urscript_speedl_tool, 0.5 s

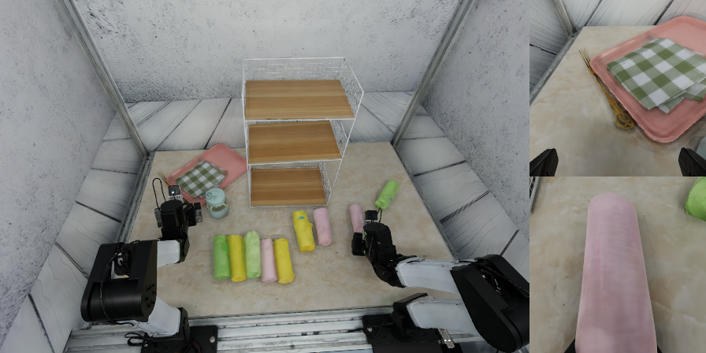R 331 815 415, 5 66 75, 100 -1 -6, 36. L -298 745 494, -26 44 86, 97 10 24, 93. Camera 830, 0 76 64, 100 0 0

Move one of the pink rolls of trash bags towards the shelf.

speedl(in_tool([0.065, -0.063, -0.082, 0.05, -0.01, -0.04]), a=5) # right
rq_move(255) # right
speedl(in_tool([0.000, 0.000, 0.000, 0.00, 0.00, 0.00]), a=5) # left
rq_move(1) # left
